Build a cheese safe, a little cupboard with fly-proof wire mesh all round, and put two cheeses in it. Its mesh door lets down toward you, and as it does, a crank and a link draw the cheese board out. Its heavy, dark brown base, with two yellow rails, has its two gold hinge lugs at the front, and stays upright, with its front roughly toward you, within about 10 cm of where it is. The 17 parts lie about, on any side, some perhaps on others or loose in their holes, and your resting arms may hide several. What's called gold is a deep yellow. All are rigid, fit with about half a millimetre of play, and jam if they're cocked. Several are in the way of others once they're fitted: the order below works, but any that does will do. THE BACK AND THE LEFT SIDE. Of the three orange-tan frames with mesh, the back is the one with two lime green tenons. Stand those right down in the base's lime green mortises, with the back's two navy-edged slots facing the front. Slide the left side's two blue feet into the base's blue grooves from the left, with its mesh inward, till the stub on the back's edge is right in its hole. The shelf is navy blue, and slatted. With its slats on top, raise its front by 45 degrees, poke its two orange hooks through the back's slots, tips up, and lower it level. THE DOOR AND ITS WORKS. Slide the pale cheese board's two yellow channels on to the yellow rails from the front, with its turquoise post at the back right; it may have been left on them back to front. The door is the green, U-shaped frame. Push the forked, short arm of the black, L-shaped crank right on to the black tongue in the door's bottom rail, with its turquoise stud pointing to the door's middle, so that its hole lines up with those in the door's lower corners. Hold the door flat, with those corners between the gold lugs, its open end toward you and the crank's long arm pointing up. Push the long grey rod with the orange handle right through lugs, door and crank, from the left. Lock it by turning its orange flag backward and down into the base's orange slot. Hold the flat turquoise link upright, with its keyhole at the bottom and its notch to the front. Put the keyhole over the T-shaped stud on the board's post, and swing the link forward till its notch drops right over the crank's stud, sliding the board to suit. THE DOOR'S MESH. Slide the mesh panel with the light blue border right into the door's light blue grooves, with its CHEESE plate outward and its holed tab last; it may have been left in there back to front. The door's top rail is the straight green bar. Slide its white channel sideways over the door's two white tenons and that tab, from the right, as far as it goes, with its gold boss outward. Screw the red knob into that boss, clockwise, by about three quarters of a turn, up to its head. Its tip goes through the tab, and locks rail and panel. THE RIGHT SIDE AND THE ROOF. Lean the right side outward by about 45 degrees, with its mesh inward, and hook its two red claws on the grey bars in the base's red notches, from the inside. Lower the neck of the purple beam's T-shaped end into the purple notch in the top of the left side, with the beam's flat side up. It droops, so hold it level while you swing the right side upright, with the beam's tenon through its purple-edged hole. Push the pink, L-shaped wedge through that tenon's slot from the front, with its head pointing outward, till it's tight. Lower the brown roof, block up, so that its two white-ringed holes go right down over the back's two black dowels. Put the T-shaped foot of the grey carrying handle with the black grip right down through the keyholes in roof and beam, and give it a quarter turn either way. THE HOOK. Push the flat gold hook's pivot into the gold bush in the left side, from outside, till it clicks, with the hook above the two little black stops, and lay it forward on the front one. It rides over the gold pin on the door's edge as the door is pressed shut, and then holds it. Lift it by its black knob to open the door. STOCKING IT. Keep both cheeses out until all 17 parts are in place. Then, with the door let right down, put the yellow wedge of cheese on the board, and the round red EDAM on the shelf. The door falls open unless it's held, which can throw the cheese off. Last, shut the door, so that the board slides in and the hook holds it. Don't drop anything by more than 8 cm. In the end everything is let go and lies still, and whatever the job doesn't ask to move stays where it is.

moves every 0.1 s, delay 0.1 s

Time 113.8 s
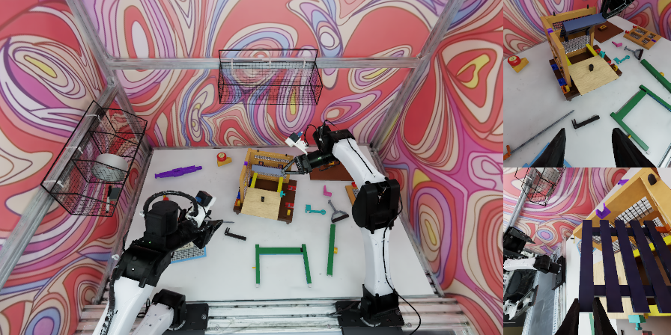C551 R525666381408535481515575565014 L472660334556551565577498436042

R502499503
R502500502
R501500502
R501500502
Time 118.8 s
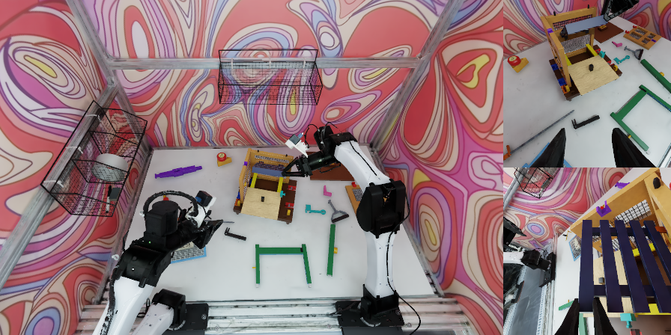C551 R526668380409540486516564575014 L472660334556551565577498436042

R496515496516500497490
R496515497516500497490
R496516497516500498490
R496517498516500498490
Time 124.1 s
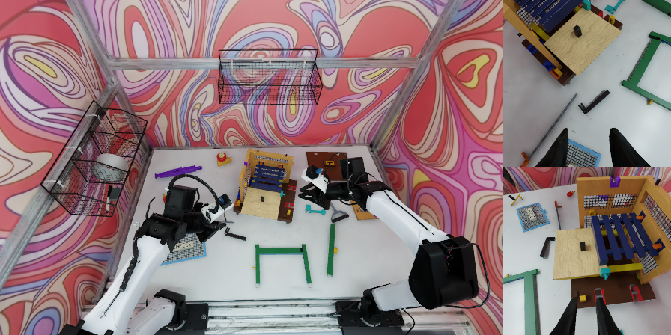C551 R541673362421553529534499594019 L473677339550575544552514416037

R520492471495518496500 L499515503498514511500
R520489470496519497500 L499517503498515511500
R522490470496521498500 L498518503497516511500
R520496473495518498500 L498515502498514509500
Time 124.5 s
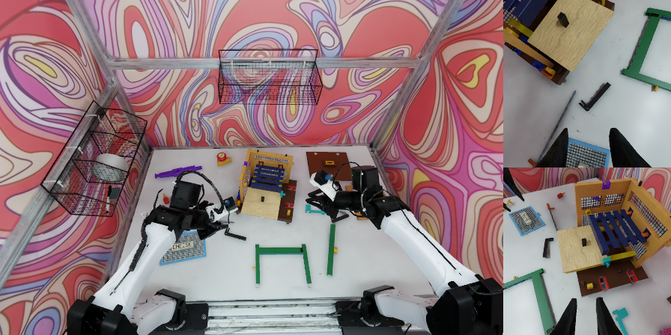C551 R545667353427554541548499588019 L474683341547581535538516409037

R521492472496520500500 L499517503497515509500
R522492471496521501500 L498519503496517510500
R520498475496518500500 L498515502496514508500
R522494474497520502500 L498519502495516508500
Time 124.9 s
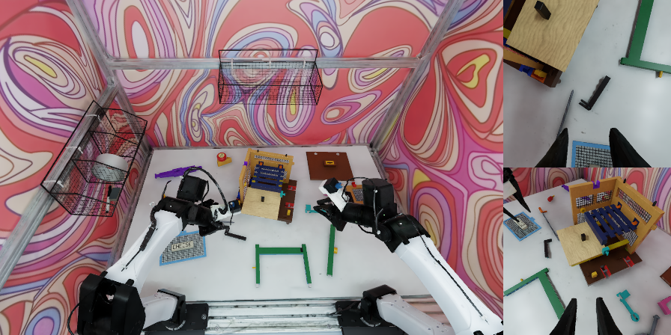C551 R549663344433553552561500579019 L474688343545586525523516404037

R523494474497522503500 L498520500495518508500
R520500479496518502500 L498516500496515507500
R517501488497514501500 L498519500494517507500
R513506499496510499500 L498520500494519507500
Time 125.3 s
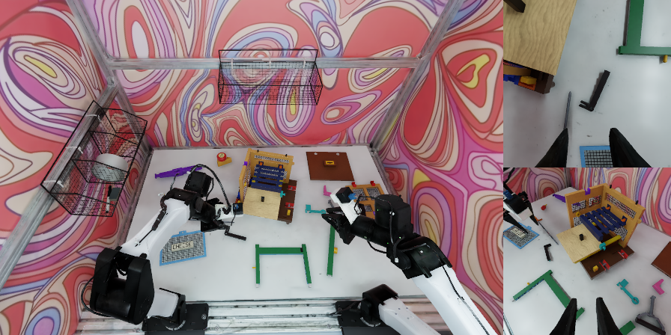C551 R553658335438549561571501571019 L475693345542589516507514401037

R509510501496507498500 L499523502493521506500
R507507500497505498500 L498524498492520506500
R506505500499504499500 L497519495492517505500
R505503500499503499500 L497511494494512503500
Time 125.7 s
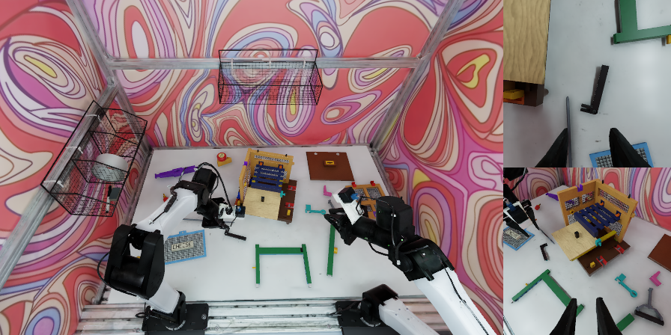C551 R555659336442551563575503567019 L475700348539592505489510401037

R504502499 L497509493494510503500
R502499500 L497510492494510502500
R501498500 L497512493493509502500
L497513493492509502500
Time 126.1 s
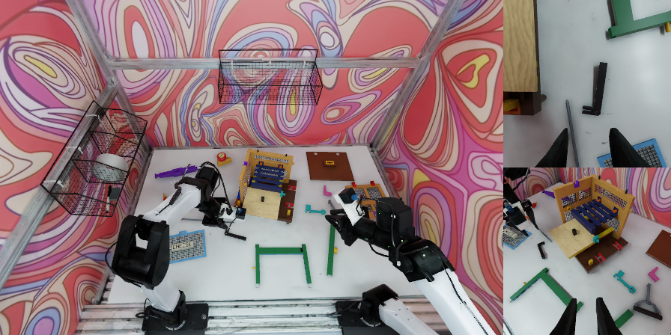C551 R556660336443552564576503565019 L475703350537593499477508403037

L497512492492509502500
L497510493492509502500
L496507491493506502500
L496505489493504502500
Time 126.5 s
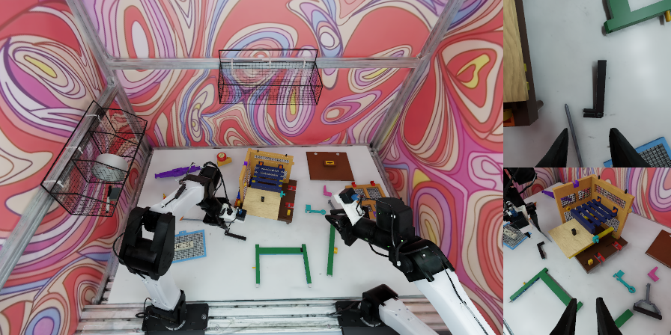C551 R556660336443552564576503565019 L476706351536593494470506405037

L496503488493502502500
L496503489494501502500
L496503489494501501500
L496503489494501501500
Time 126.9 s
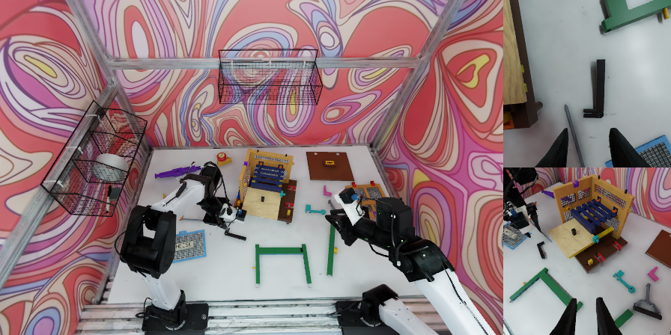C551 R556660336443552564576503565019 L475706350536593493469505405037

L496503490494500501500
L497502493495500501500
L499501496
hold
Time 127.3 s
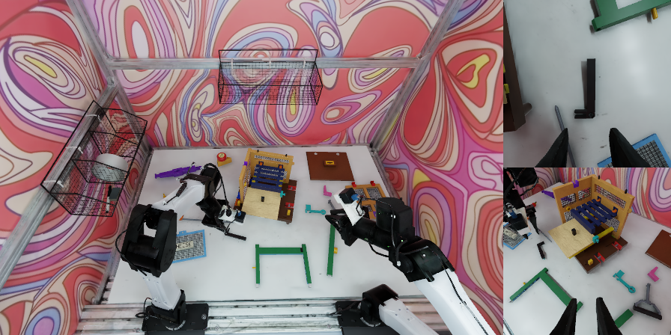C551 R556660336443552564576503565019 L474707348534593489468500405037

hold
hold
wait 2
L506511498
L510521496501501499500
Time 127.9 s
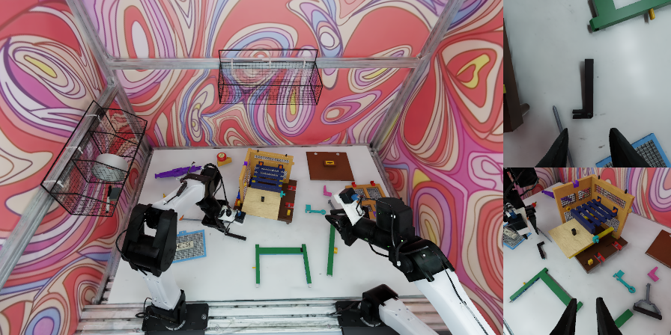C551 R556660336443552564576503565019 L474707348534593488468499405037

L513528494
L511525493
L511521497
L509517500
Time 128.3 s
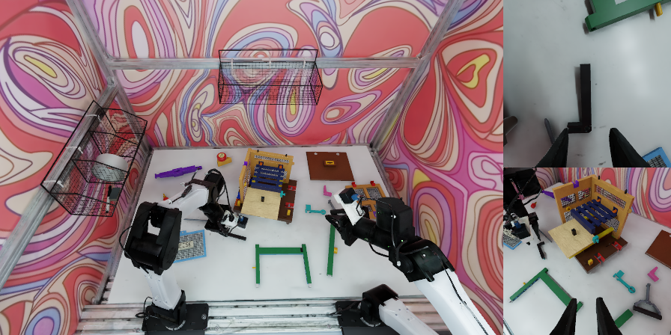C551 R556660336443552564576503565019 L476713346534593487467499406037

L509518499
L508517497
L507515497
L505511497
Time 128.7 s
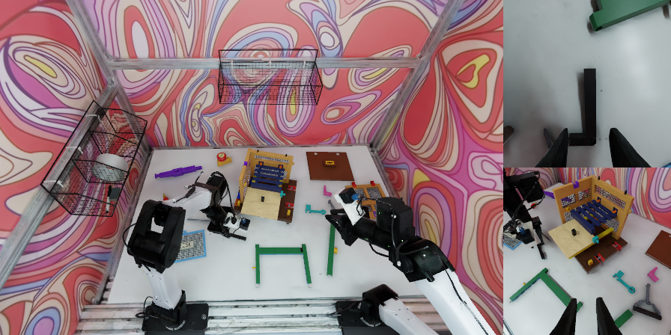C551 R556660336443552564576503565019 L478717346534593488467500406037

L505511497
L506512495
L506514494
L506512494
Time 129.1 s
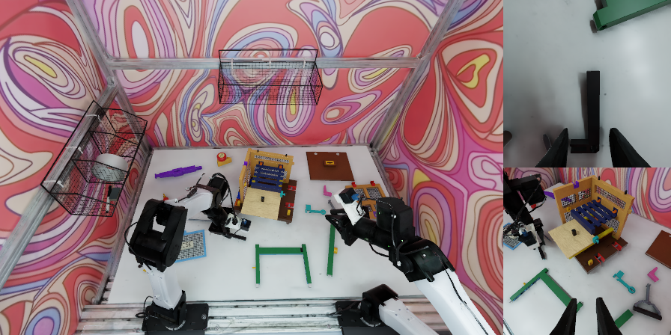C551 R556660336443552564576503565019 L479719347534593489467501406037

L504509496
L503506496
L503505496
L503505495
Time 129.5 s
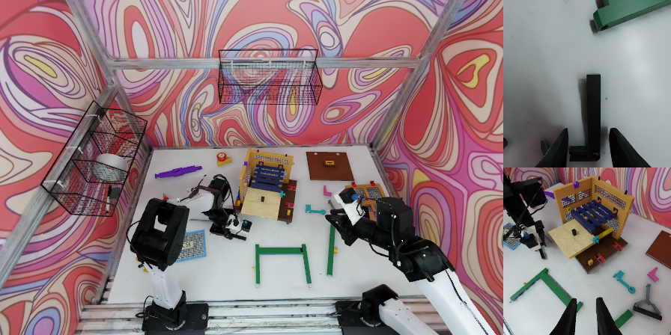C551 R556660336443552564576503565019 L480720347535593489467501406037

L503505495
L502504495
L502503497
L501501499
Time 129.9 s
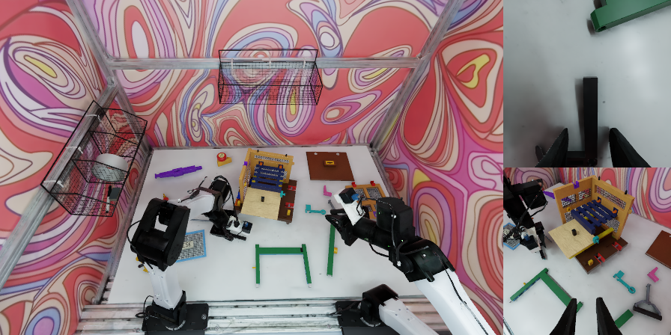C551 R556660336443552564576503565019 L480721346534593489468501405037

hold
hold
hold
hold
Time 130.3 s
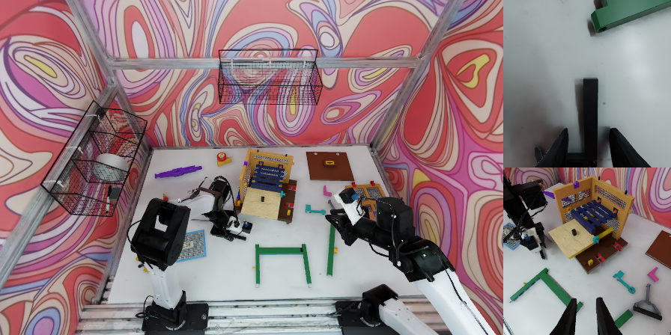C551 R556660336443552564576503565019 L480721346535593489468501405037

hold
L500500500499500499463
L500500499499500500463
L500500500500500500485
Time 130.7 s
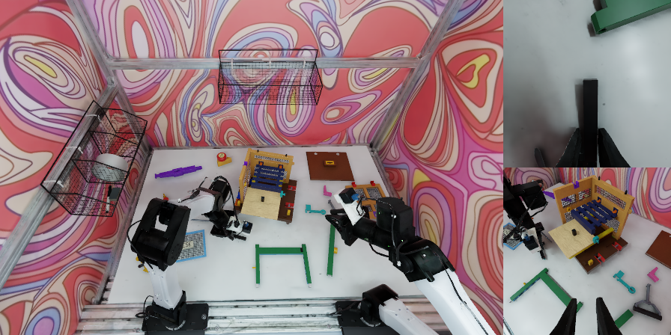C551 R556660336443552564576503565019 L480721345535593488468500405013

L499500500500500500489
L499500500500500500489
L500500500500500500489
L500496500
L500492500
L500483500
L500474500
L500463503
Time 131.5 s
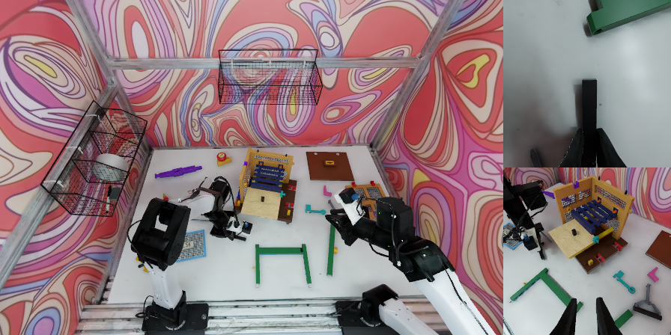C551 R556660336443552564576503565019 L480721344535593486468498405011

L501454505503500499490
L501461504503500499490
L500473501
L499485499
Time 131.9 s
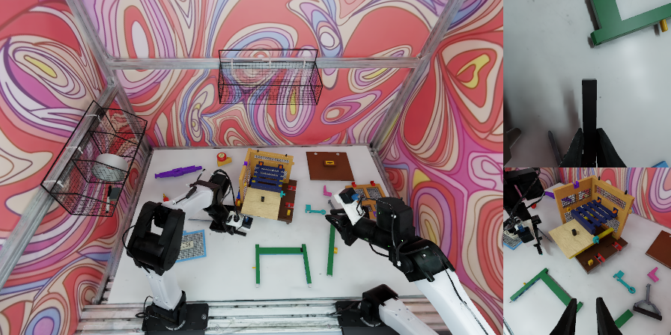C551 R556660336443552564576503565019 L481712346535593487468499405011

L499489500
L500489502
L501489503503500499490
L501489504504500499490
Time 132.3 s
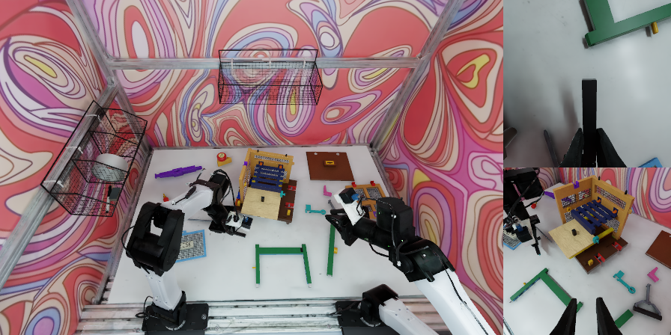C551 R556660336443552564576503565019 L480712344534593485468497405011

L501490505504500499490
L501494504
L500499502
hold
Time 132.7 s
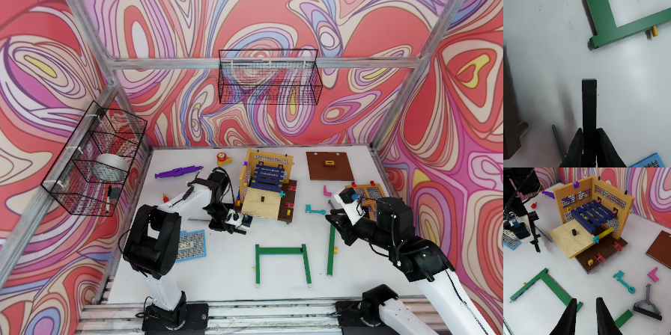C551 R556660336443552564576503565019 L481709345536593489468501405011

L499502500
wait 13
R499509496493502501520 L497493497501493499490
R497517493486504502520 L495484495504486498490
R495526489480507502511 L495474494506480496490
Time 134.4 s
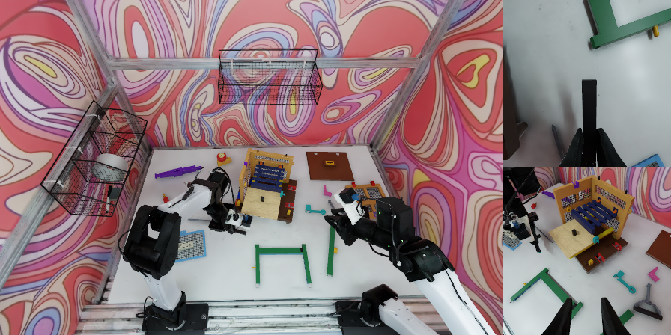C551 R555660335443553563576506565039 L480709344536593490471501404012

R496532487476509501500 L496466498508477495490
R498535487474511499500 L496467501508476494490
R501536487474513497500 L496471500506475493490
R501537486474514496500 L495473499505475492490
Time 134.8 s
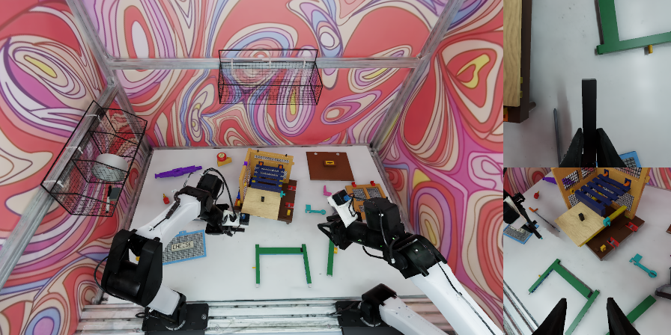C551 R552667332444564553578519559039 L479699342541591504489510401012

R501536485475515495500 L496472499505474491490
R502536485477516493500 L496471500506475490490
R503537485478517491500 L497470501506475489490
R503538485479518489500 L496470502506475488490
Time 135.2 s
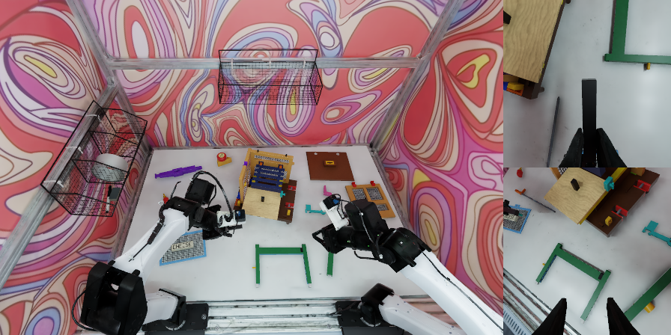C551 R549678327452578540585529544039 L477690338546586521515515402012

R504540484480519487500 L496470503505476488490
R505541484482520485500 L496470503505476487490
R506542484484521484500 L496469503505476486490
R508543484487522482500 L495469503505477485490
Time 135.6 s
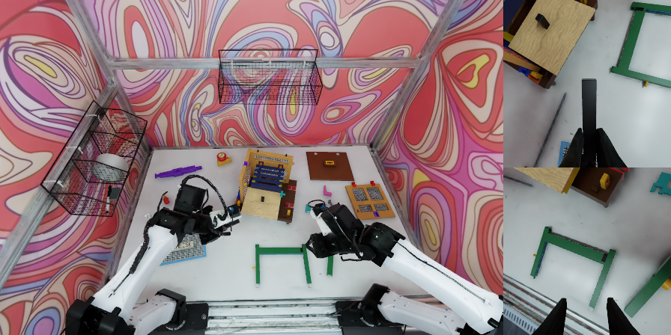C551 R546689322466590528593526528039 L476682336550580534538516409012

R509545483489522480500 L495468503506477484490
R511547482492522478500 L496468504506478483490
R513544484495521479500 L496470505505481484490
R515535489498518482500 L497474507505484486490
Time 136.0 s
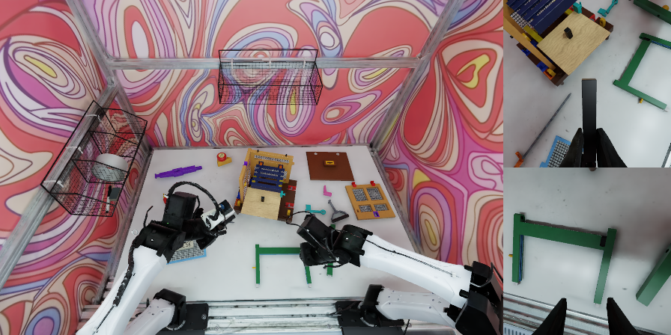C551 R543700317483596522598514513039 L475675334552572546555513417012

R516521496501514487500 L497475507505485486490
R516512500502509491500 L498475506505486486490
R516507500502506492500 L498474506506487487490
R516507499502504492500 L499477509506490490490
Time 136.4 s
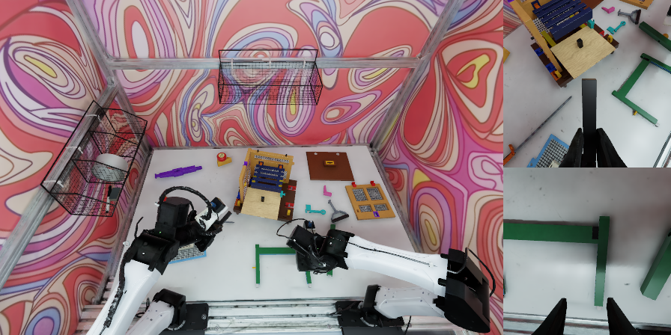C551 R543705316493597522600507502039 L474669332554564554567506426012

R516507498501503492500 L499480509505491491490
R516507498501502492500 L499481509505492492490
R515507498500501493500 L498481508506492492490
R511506498500500494500 L498480508506493491490
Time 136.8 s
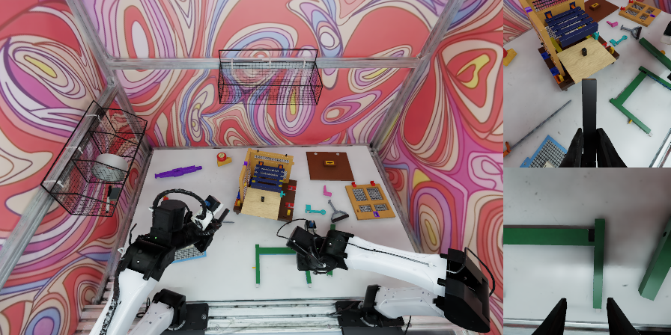C551 R544705316495597524600505500039 L473667332555561558572502430012

R507503498500500496500 L498480508507493491490
R504501498 L498478508507493491490
R502501499 L500481508507495493490
L501483509506497495490
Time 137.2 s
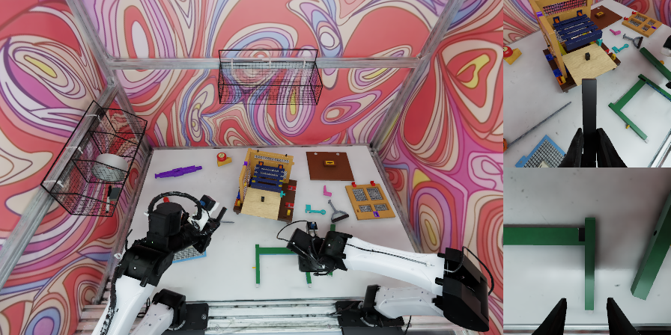C551 R547706316499597524600501499039 L472664331555557562575498434012

L501486510506498497490
L501487509506498497490
L501486509506498497490
L501486509506498497490
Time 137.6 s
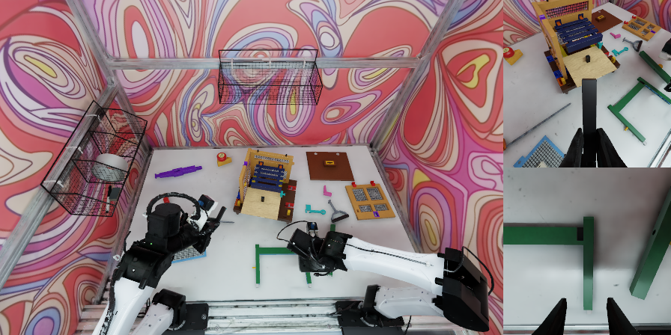C551 R547707316500597524600500499039 L473663331555555562576497435012

L501488508506499498490
L500490507505499499490
L500493504503499500490
L499496502
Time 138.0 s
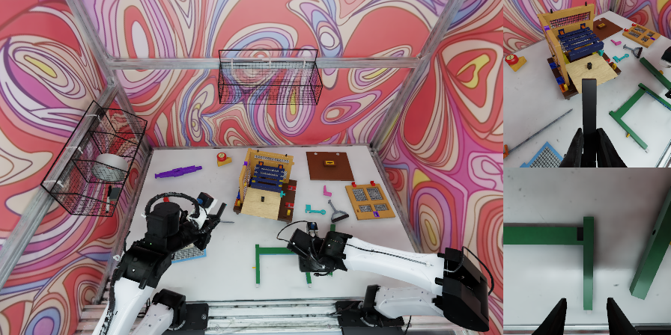C551 R547707316500597524600500499039 L473661333556552565577498436012

L499498501
hold
hold
L500498500
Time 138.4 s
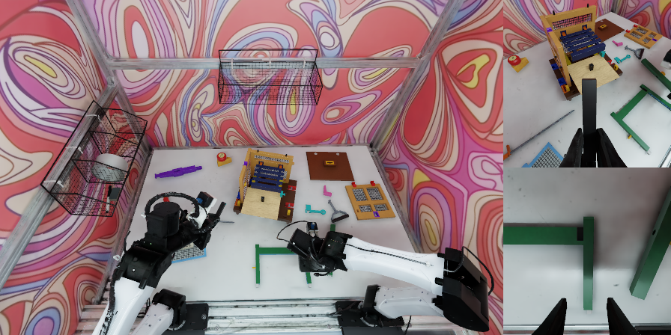C551 R547707316500597524600500499039 L473661333555551566577499436012

L500498500
L500498500
hold
hold
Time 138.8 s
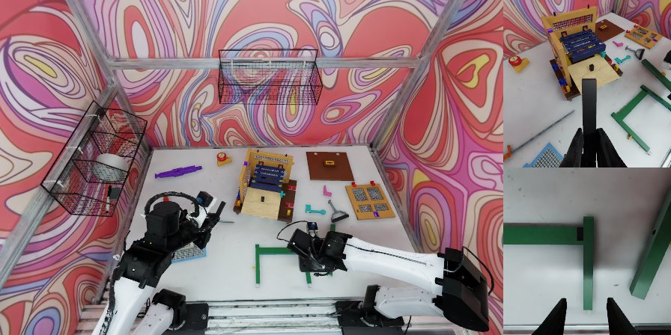C551 R547707316500597524600500499039 L473660334555551566577499437012

hold
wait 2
R500512503
R501522505
R501528507
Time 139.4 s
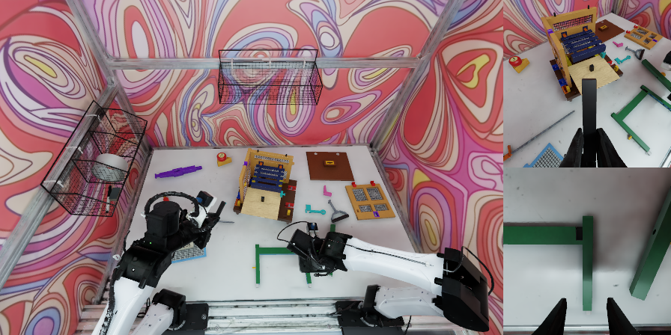C551 R548708316500597524600500499039 L473660334555551566577499437012

R498520507
R494516508
R493513508
R495515507
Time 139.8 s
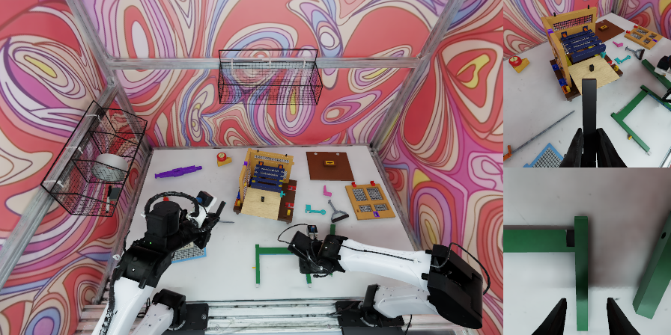C551 R549715317501597524600499499039 L473660334555551566577499437012

R496514505
R496512505
R496508504
R497508503
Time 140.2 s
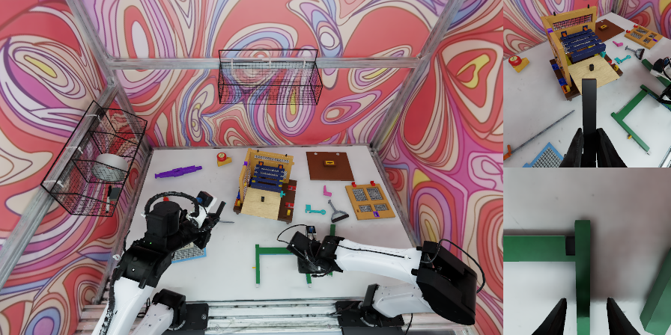C551 R548719318500597524600500499039 L473660333555551566577499437012

R497509503
R498511503
R498510502
R498507502
